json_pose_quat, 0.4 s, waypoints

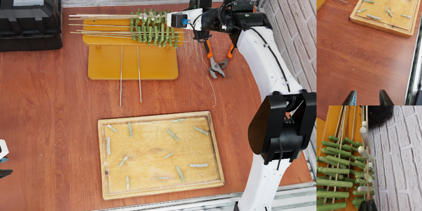R 547 -148 226, 47 73 -50, 71 2 71, 1. L 158 267 165, 30 -64 -71, -90 -43 1, 27. Camera -4 -5 872, 40 -11 -91, -5 -99 10
{"right": {"position": [0.547, -0.148, 0.226], "rotation": [0.010, -0.487, -0.715, -0.501], "gripper": 0.001}, "left": {"position": [0.158, 0.267, 0.165], "rotation": [0.206, 0.782, -0.492, 0.321], "gripper": 0.027}}

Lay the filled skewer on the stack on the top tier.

{"right": {"position": [0.570, -0.164, 0.225], "rotation": [0.013, -0.497, -0.709, -0.500], "gripper": 0.000}, "left": {"rotation": [0.206, 0.783, -0.492, 0.321], "gripper": 0.028}}
